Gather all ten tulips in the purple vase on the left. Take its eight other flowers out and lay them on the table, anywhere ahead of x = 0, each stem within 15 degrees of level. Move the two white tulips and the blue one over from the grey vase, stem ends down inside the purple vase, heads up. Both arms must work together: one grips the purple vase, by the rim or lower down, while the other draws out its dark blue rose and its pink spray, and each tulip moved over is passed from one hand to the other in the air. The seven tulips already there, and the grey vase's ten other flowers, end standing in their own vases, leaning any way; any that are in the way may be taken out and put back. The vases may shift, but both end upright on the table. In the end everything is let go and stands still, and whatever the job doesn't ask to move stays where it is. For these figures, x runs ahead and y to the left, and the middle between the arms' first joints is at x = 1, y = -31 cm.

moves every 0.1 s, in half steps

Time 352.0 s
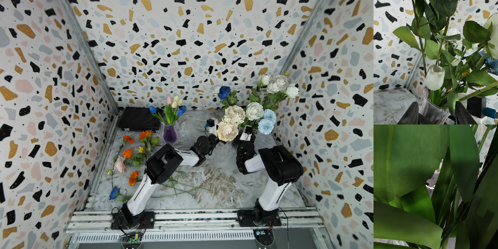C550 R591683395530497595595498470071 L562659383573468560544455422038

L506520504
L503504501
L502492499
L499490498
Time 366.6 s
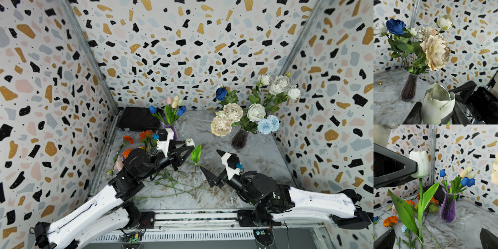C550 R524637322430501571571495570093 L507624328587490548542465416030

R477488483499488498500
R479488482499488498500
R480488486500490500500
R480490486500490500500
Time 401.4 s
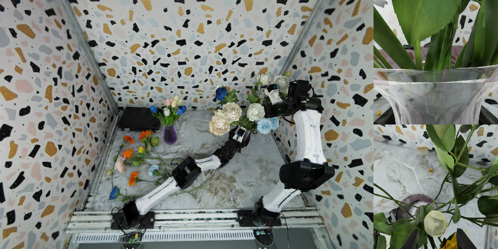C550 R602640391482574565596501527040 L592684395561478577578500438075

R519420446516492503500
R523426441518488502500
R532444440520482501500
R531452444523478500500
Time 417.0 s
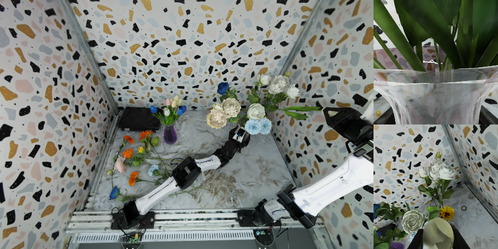C550 R621592340507530595584550478030 L592684395561478576578500438075

R509476478522498513500
R505478479519498512500
R503480486515496507500
R503482490515496505500
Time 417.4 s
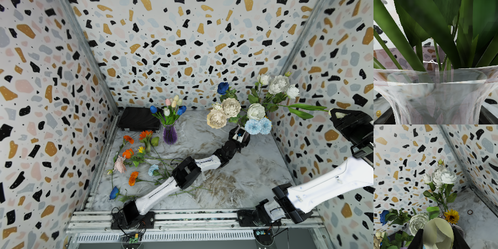C550 R621589337507523597580557481030 L592684395561478576578500438075

R507486491513496506500
R509486488513500506500
R510486486513500506500
R510488486513500506500
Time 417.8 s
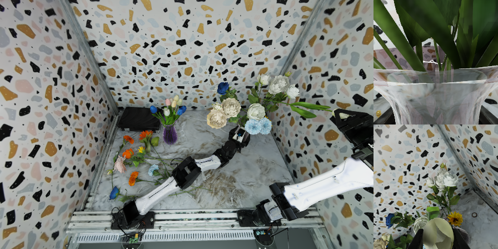C550 R622587335508518598578560483030 L592684395561478576578500438075

R507490491510498505500
R508492497508496504500
R506494500
R511498500
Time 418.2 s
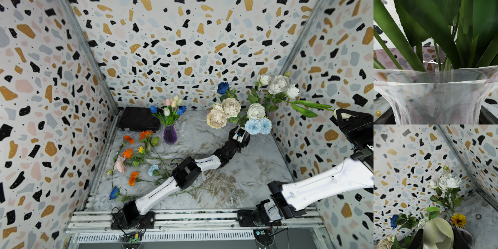C550 R621586334507515599577562485030 L592684395561478576578500438075

R513500500
R513500500
R510500499
R508500499
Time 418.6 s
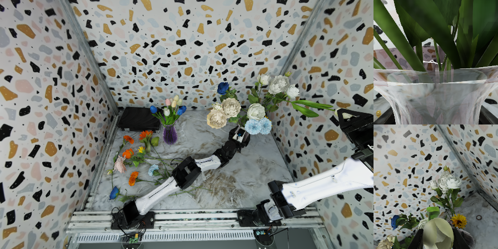C550 R622586334507514599577563486030 L592684395561478576578500438075

R506502500
R504502501
hold
hold
hold
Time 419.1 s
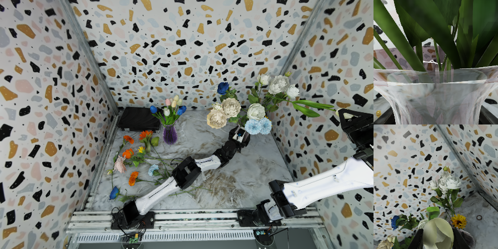C550 R623586334506514599576563486030 L592684395561478576578500438075

R493492509501498497500 L499500498500500500519
R488482519506496498500 L499502498500500500519
R479470531508494497500 L497496499501500497512
R475458537511494496500 L489480506504498492500
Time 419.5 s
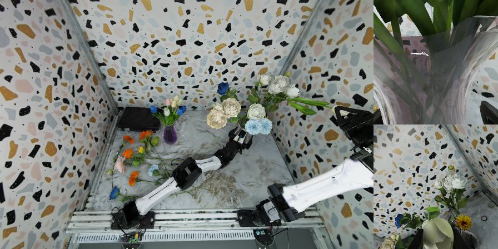C550 R620585337500512599577563492030 L594687394562482576577502437093

R473440544517494494500 L478478499504498492500
R475434549519496495500 L473478489504498492500
R486438543518500496500 L475470483506498492500
R484438544520500497500 L474436480508498487500
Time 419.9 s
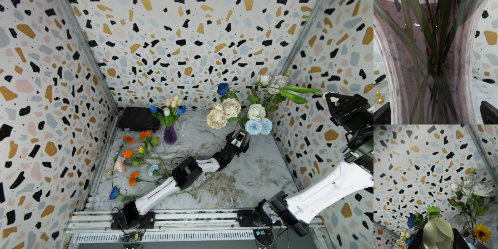C550 R613578345490505599579561505030 L591696392563488577577504437093

R482436545520498497500 L470410475508498482500
R474432546522494496500 L466402470508498482500
R458438532521492494500 L463396467507496483500
R443444518521488493500 L461404467502496487500
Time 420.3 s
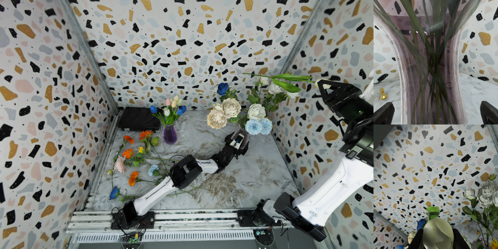C550 R606572352480498598579559517030 L588692386565490576576504435093

R431450508520486491500 L459414470499494490500
R424458495519484487500 L456418467495494493500
R421466488517482488500 L451422464492494496500
R420470480516482486500 L450430461489494500500
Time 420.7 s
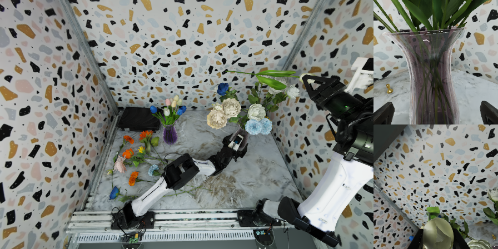C550 R592569354464495593577554533030 L582687379565496576576504435093

R417474475515482484500 L450432454490500501500
R417476475515482484500 L448440449492504503500
R420480478514482485500 L447448447493506505500
R427484480512484485500 L449450442495510504500
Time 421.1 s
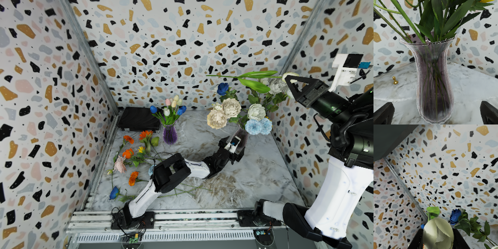C550 R576566350448492585574546550030 L574682369567505574574505432093

R433488484510486488500 L452450437495514504500
R435492489509486488500 L452448430495516504500
R463496498504496492500 L469454454498512501500
R461496499504496492500 L469454454498512501500
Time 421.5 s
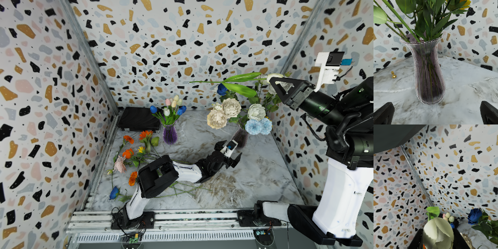C550 R564566348436493577569540561030 L567677359573510568568506427093

R454494495505492490500 L464462447497514503500
R433494490507484489500 L450468433496518508500
R458494496506494492500 L467460450499514503500
R458506496504496488500 L470454451499514503500
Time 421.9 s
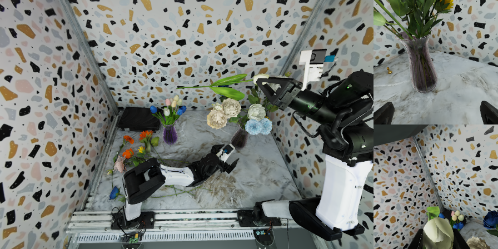C550 R553566346427495569563534569030 L561674350578515561561506421093

R452510492505496485500 L464464447498514505500
R435514485507490483500 L450472433496516512500
R459512493505498485500 L465472451498512507500
R469526496504504482500 L467468450500512506500
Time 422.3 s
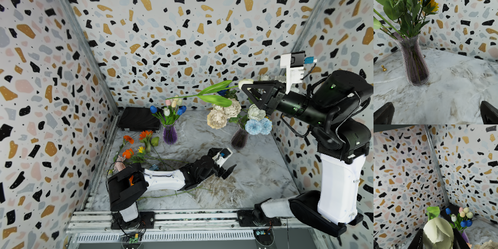C550 R543568343421500561559528576030 L555670340582520554554506416093

R468538493506508476500 L462478448499514509500
R455550482507504472500 L451482435497518514500
R476540494505508477500 L463476452499514509500
R484542497506514476500 L463472452500514506500
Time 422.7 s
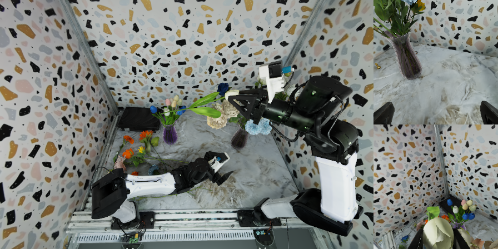C550 R535576340419509558558519579030 L548667331585525546546507412093

R482548492508514474500 L458482447498514511500
R469562484507510468500 L448486434497516516500
R487542494506514476500 L462482452499512509500
R490540497508516476500 L455480459499512509500
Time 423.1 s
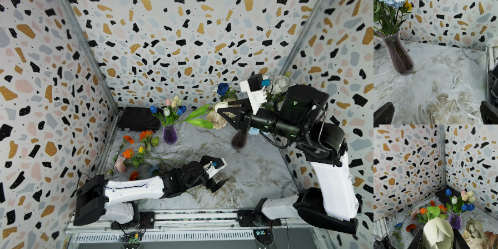C550 R528585337420520557560509580030 L542663321587530539538507408093

R485546495510514475500 L446490462498514511500
R474560486508510469500 L434486452498518511500
R488540496507512478500 L449482465500514506500
R489536500507512478500 L447480472499514504500
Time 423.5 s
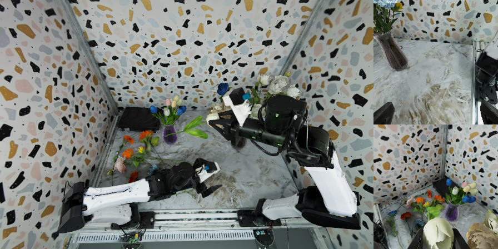C550 R523593333423529557560499580030 L534660314589533531530506405093

R483544500506510476500 L440486475498514507500
R466564495503506471500 L423480475498516507500
R475554502500506477500 L442480480501512504500
R476556504500504477500 L441480479501514504500
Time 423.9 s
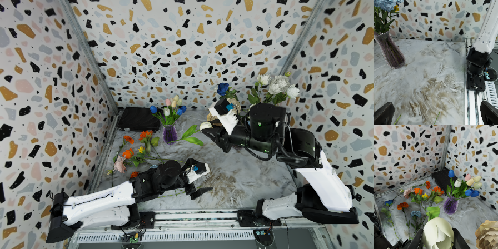C550 R517602332427538556558491581030 L524656310591535524523506403093

R475556502498502477500 L441488477500516506500
R466566493497496474500 L425480474500518506500
R473550497499500479500 L443476478501514502500
R471556497498498477500 L445470477501516502500
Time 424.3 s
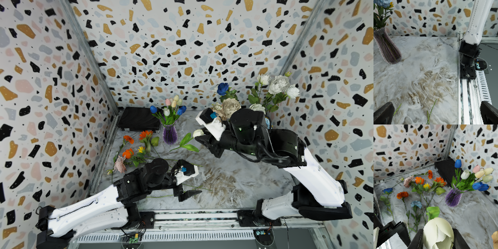C550 R512611330430548552553486584030 L513654307591537517517505402093

R471560496498496475500 L444462480503516501500
R463568492494494472500 L433452484504516499500
R461574493494494472500 L430444493508514497500
R463572492494494472500 L430436502509512495500
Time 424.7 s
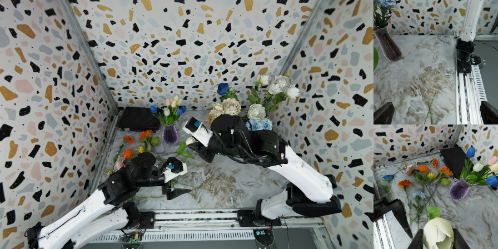C550 R506621329434559547546483587030 L502649308591537516515505401093

R479544495498496482500 L453448500509512497500
R492520496500500489500 L465456510509510497500
L468456522511508496500
R503494497 L471454532513502495500
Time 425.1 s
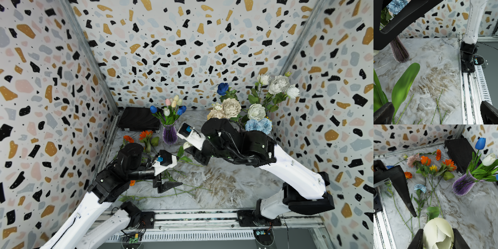C550 R504627328437564544544482588030 L495643313592536518517508402093

R504492499 L473448531515502495500
R502492499 L478450523517504494500
R503490501 L476450528517502494500
R501492504 L480456526515502495500
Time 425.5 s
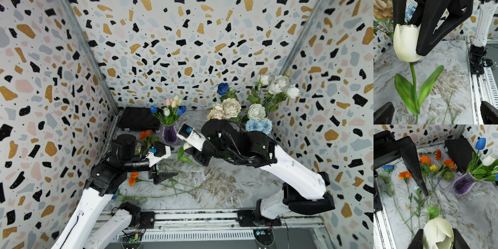C550 R504626328438564545544481588030 L491637319592533522519512403093

R501494504 L487464517513504495500
L490468512511504496500
L491470510511502496500
L489470510511500496500
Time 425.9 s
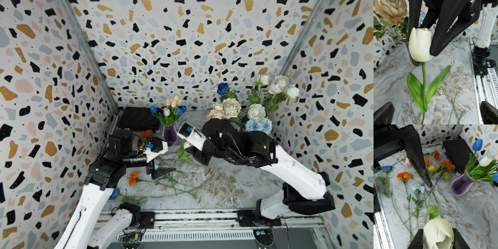C550 R504625328438563546544480587030 L489635322592532523520514403093

L491470510511500496500
L491472512509500497500
L491472512509500497500
L491474512509500497500
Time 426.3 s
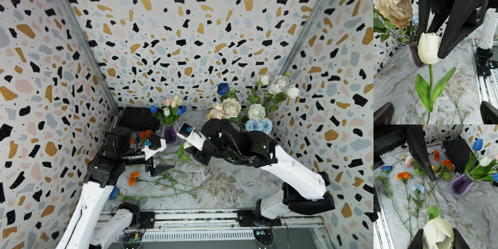C550 R504626328438563546544480587030 L488633324592530524521516403093

L494476506508500497500
L496478501508500497500
L498480501508500497500
L498482501508500497500
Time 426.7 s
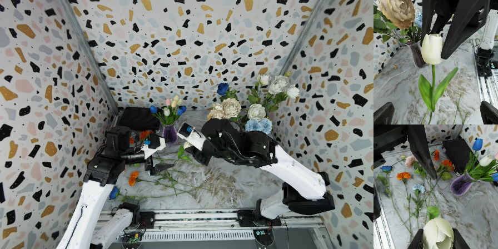C550 R504626328438563546545480587030 L488632324592530525521516403093

L498482501508500497500
L498482501508500497500
L496482501508500499500
L498486501506500500500
L498492501
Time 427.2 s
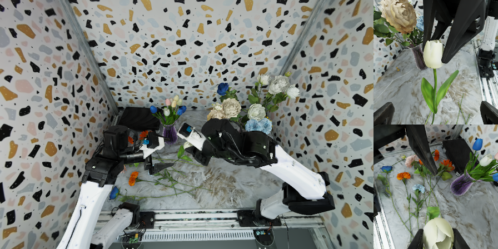C550 R504626328438563546545480587030 L488630324592528526521519404093

hold
hold
hold
hold
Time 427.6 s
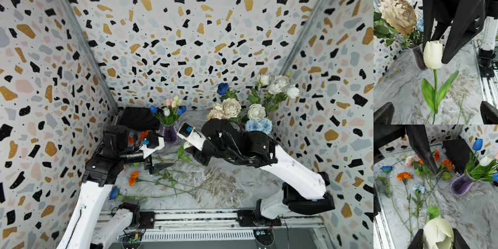C550 R504626328438563546545480587030 L488630324592528526521519404093

hold
hold
hold
hold
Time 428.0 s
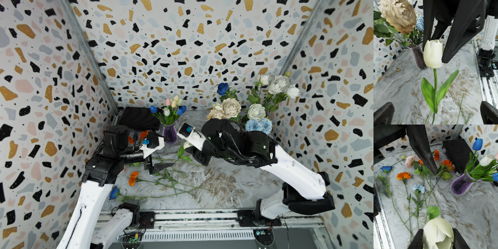C550 R504626328438563546545480587030 L488630324592529525521519404093

L504502501500500500495
L508506504500500500495
L515510507502500499492
L522516513502500499492
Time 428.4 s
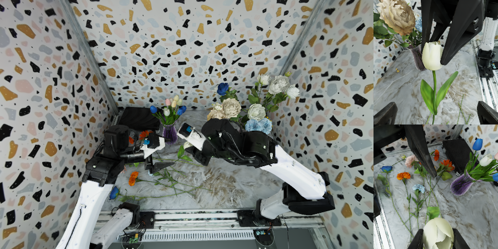C550 R504626328438563546545480587030 L489630324593528524519520404084

L526524518500498500492
L525524521501494502492
L535524526503494501492
L541524530503492501492
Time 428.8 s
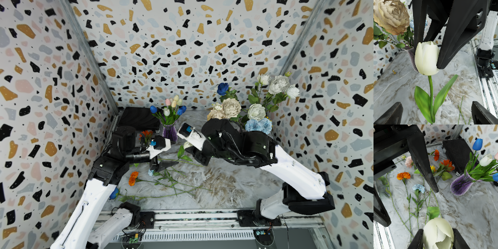C550 R504626328438563546545480587030 L494633324593529522517520403072

L541524532502492499492
L536520534502490499492
L530514532502490499492
L525510527502490499492
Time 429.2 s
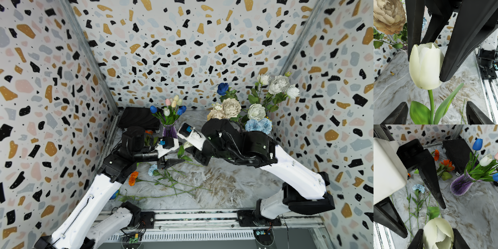C550 R504626328438563546545480587030 L499636327593529522516520403060

L521510522502490499492
L518512521502490499492
L519512517501492497492
L519510517501494497492
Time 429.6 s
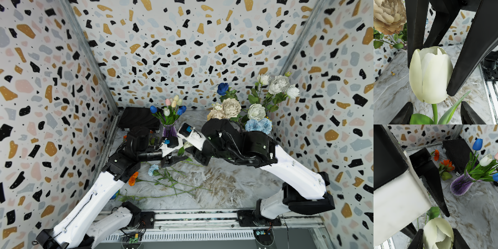C550 R504626328438563546545480587030 L502637329593530523518520404048

L517512517499494498492
L512510515500494500492
L507508512500494500493
L503508509
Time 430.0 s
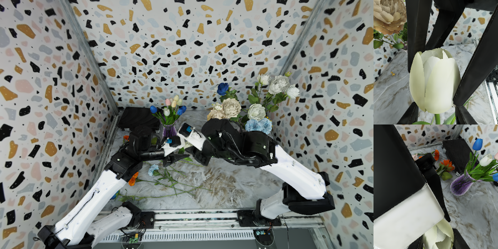C550 R504626328438563546545480587030 L504637330593530523518520404038

L503506509
L503506509
L505506507
L505506507
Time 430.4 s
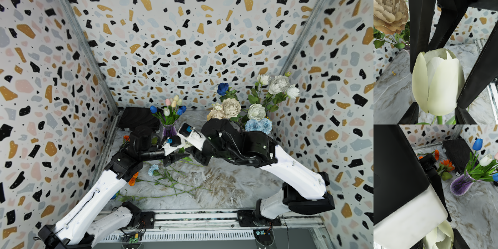C550 R504626328438563546545480587030 L504638330592530524519520404037

L501506504
hold
hold
hold
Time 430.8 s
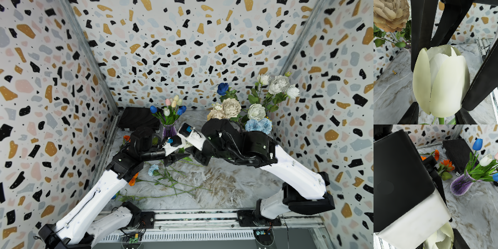C550 R504626328438563546545480587030 L504638331592530526520520404037

L500500500500500500495
L500500500500500500495
L502500499500500500490
L502500499500500500490
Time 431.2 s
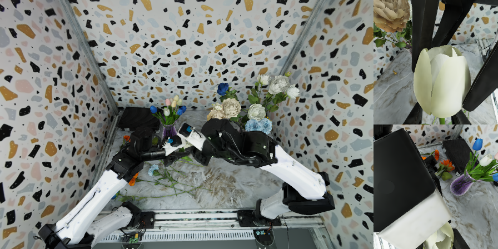C550 R504626328438563546545480587030 L504638331592530526520520404027

L502500499500500500490
L502500499500500500490
L502500499500500500490
L500500500500500500492
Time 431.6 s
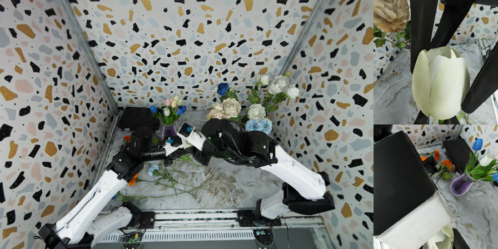C550 R504626328438563546545480587030 L504638331592530526520520404012

L500502500500500500493
L500502500500500500495
L500500500500500500495
hold
